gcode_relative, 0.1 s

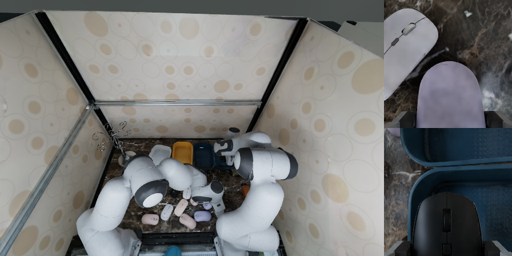R 496 -356 112, -14 1 -99, 99 -5 -14, 58. L 204 -217 39, 0 -2 -100, -93 -36 0, 57. Camera -91 -49 1128, 66 -4 -75, -3 -100 3

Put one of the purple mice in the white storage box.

T1 G91 G1 X0.0 Y0.0 Z0.0 A0.0 B0.0 C0.0 S18.2
T2 G91 G1 X5.8 Y3.3 Z11.5 A0.2 B-0.2 C-0.4 S16.1
